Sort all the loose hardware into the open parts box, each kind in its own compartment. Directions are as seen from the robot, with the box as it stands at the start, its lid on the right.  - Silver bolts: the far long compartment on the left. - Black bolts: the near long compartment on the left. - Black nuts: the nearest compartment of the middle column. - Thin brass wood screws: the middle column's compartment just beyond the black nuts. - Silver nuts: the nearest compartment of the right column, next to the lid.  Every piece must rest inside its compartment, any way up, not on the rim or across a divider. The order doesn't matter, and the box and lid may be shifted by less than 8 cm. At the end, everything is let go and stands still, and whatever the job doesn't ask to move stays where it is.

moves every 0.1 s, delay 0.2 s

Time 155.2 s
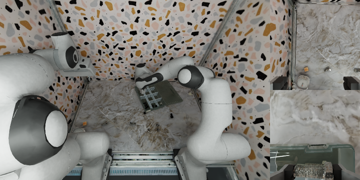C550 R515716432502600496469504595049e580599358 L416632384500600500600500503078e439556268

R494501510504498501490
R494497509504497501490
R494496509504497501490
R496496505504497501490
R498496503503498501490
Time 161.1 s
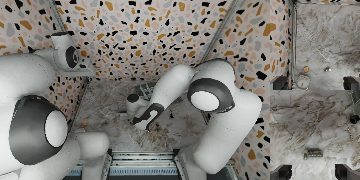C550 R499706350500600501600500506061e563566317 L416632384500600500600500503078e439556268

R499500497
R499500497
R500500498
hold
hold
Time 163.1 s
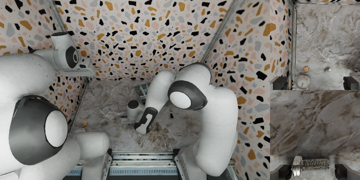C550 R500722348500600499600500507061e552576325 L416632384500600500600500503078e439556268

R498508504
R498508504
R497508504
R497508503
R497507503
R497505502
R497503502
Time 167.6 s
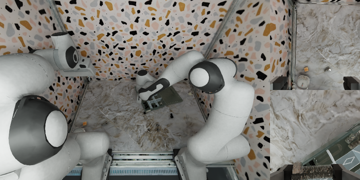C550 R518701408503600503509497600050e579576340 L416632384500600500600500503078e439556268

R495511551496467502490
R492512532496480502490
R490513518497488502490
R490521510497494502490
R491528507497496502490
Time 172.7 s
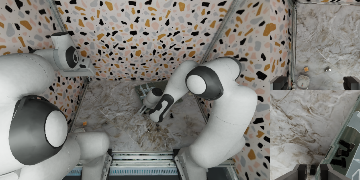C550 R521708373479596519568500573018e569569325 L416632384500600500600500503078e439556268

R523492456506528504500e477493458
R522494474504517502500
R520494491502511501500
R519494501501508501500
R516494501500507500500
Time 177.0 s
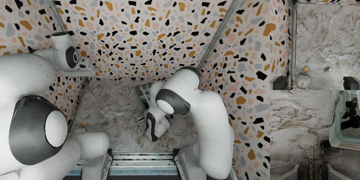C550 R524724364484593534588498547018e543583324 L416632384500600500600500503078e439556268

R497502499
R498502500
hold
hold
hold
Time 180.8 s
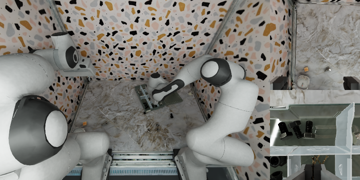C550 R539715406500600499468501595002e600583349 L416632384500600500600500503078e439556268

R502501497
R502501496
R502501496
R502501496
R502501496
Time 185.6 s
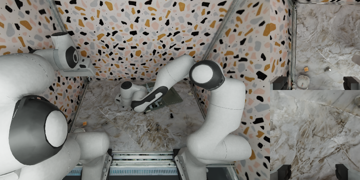C550 R482702369499600502403499526063e575583346 L416632384500600500600500503078e439556268

R410510459497459498500
R416511463497462498500
R423512466497466498500
R441515477497474498500
R456517485496481498500
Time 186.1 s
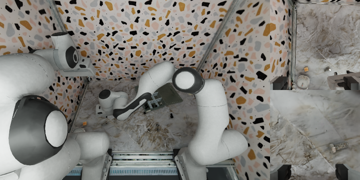C550 R450702351499600503404499473063e558594347 L416632384500600500600500503078e439556268

R473516495496488497500
R484514501497493497500e485521501
R490511503497496498500e489515501
R492509502498497498500
R493507499498498498500
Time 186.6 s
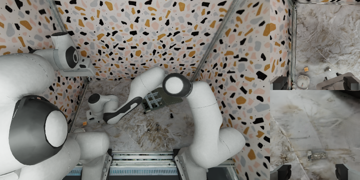C550 R443704349499600502408499462063e550601347 L416632384500600500600500503078e439556268

R492507498498498498500
R494506497498499498500
R495505498
R498503499
hold
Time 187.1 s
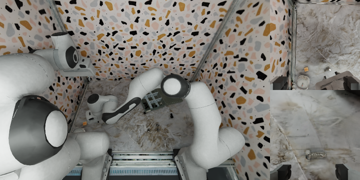C550 R441706348500600501408500460063e549602347 L416632384500600500600500503078e439556268

hold
R501498501
R501498500
R502498500
R502498499
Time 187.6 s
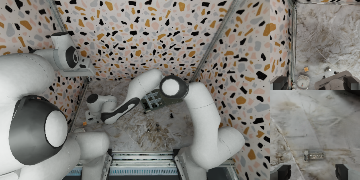C550 R441706349500600500408500460063e548603346 L416632384500600500600500503078e439556268

R502498499
R502498499
R502498499
R502498499
R502498499
R502498499
R502498499
R502498499
R502499499
R502499499
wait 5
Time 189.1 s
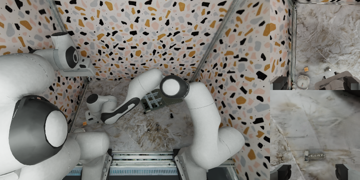C550 R441706349501600500408501460063e548604346 L416632384500600500600500503078e439556268

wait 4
R496506502
R493512504
R491525506
R489538508
R488547507
R486551505
R486545504
R486538504502498502500
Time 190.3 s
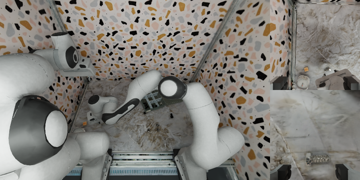C550 R442716349502600498408502462063e546607347 L416632384500600500600500503078e439556268

R487527504502498502500
R488520504502498502500
R490514504503498503500
R492510504503498503500
R493510504503498503500
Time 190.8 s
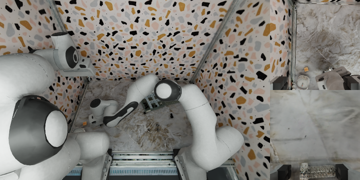C550 R442722349502600497408501461063e544612348 L416632384500600500600500503078e439556268

R493510503503498502500
R493510503503499502500
R493510503503499502500
R493510503503499502500
R493510503503498502500
R494509502
R494507501
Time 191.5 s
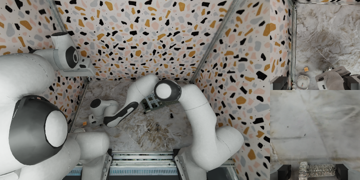C550 R442723349501600499408501460063e544613348 L416632384500600500600500503078e439556268

R495504502
R496501502
R497499502
R499499501
hold
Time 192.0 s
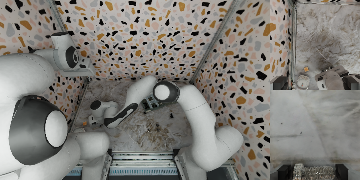C550 R440724350500600500408500460063e543614348 L416632384500600500600500503078e439556268

hold
hold
R501500500500500500476
R501500500500500500476
R501500500500500500489
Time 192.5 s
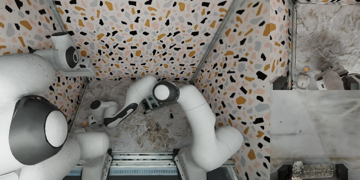C550 R440724350500600500408500460050e543614348 L416632384500600500600500503078e439556268

R501500500500500500490
R501500500500500500490
R502493501500501500490
R503487502
R513469512500508500490
R523452522500514500490
R542441538499524499490
R560437548499531498490
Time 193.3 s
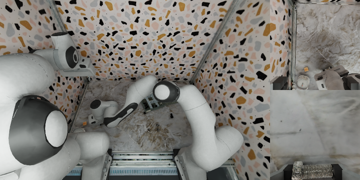C550 R440721352499600501406499465050e546611348 L416632384500600500600500503078e439556268

R573449554498536497490
R580463555498539497490
R581478552498540497490
R578488549498541498490e542461495
R575493548498541499490e536466493
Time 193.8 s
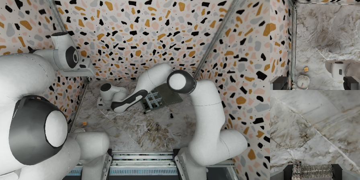C550 R463705379499600501401499514050e563597352 L416632384500600500600500503078e439556268

R573494549499541499490
R572492550499541499490
R571491551499542500490
R570491551499542500490
R569491552499542500490
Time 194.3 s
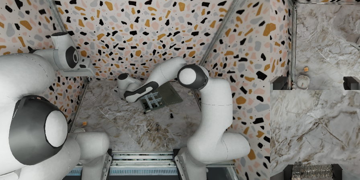C550 R489706402501600500421500562050e575591353 L416632384500600500600500503078e439556268

R564492548499540500490
R558492546499538501490
R544492536499530501490
R533492528499524501490
R518493515499516501490
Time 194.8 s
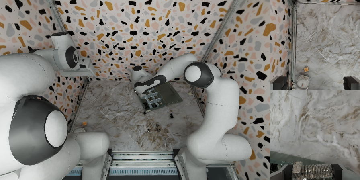C550 R511706420501600500454500589050e583590353 L416632384500600500600500503078e439556268

R508495505499510501490
R502504499499506501490
R501513497499504501490
R501521497499503501490
R500528497
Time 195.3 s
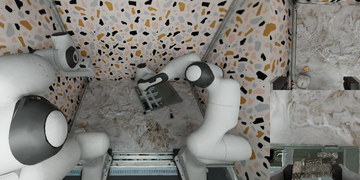C550 R516706425501600501466500594050e584591354 L416632384500600500600500503078e439556268

R500525498
R499520500
R499510503
R499503505
R499499505
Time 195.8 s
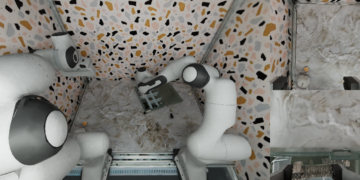C550 R516715423501600499466501594050e583594356 L416632384500600500600500503078e439556268

R500498504
R500499503
R500500502
R500500502
hold
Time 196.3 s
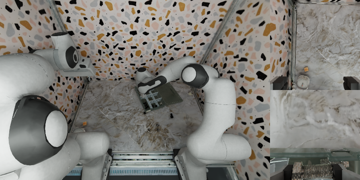C550 R516715424500600500467501594050e583595356 L416632384500600500600500503078e439556268

hold
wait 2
R500499500500500500514
R500498499500499500505
R500498499
R501498499500499500495
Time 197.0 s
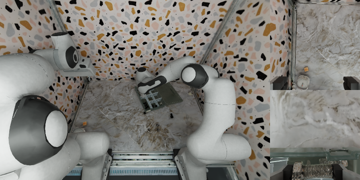C550 R515715424500600500467500595054e583595356 L416632384500600500600500503078e439556268

R501491498499500500506
R501484498
R502473493500499499500
R502464487
R505467466500495494500
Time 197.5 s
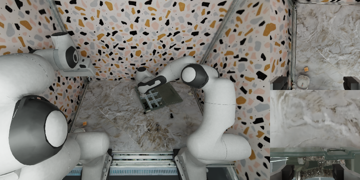C550 R514712425500600502467498594054e582592355 L416632384500600500600500503078e439556268

R510474444500493490500
R514483419502490486488
R517489403505488482488
R518491394507487480500
R519490392509486480500
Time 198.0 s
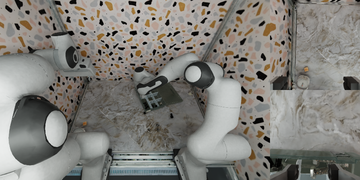C550 R513707407511599506457499590040e579583346 L416632384500600500600500503078e439556268

R522489401510487482500
R524488413510489484500
R525491436508492487500
R525494455507495489500
R523496475504497492500
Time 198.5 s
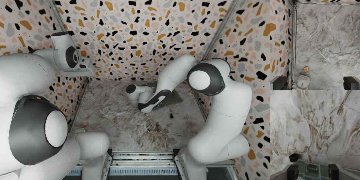C550 R512706376524595517444499583042e573573335 L416632384500600500600500503078e439556268

R521497487503499494500
R519497495501500495500
R517497497501501496500
R515497496501500496500
R514497495501500496500
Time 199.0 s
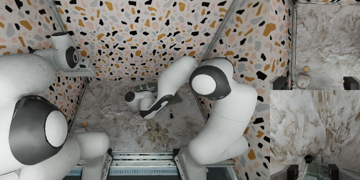C550 R514706371527594521441499581042e572569330 L416632384500600500600500503078e439556268

R512497495501500497500
R509497497
R505497498
R502499500
R501500500
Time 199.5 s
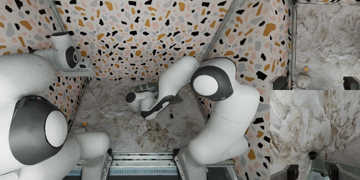C550 R518705369530593522441500581042e572568328 L416632384500600500600500503078e439556268

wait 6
R499501500
R498501500
R498501500
R498501500
R498501500
R498501500
R498501500
R498501500
R499507504499498500500
R500513508499497500500
R506526512499493500500
R511537515499491500500
R512543515499494501500
